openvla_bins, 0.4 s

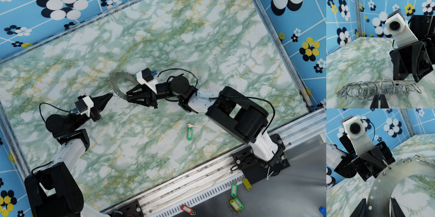R -115 -42 724, -98 18 -3, -17 -83 53, 27. L -191 -45 719, 82 -58 4, 58 81 -3, 2. Camera 815, 0 -4 -100

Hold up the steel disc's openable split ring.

128 128 128 128 128 129 0 128 128 128 128 128 128 0
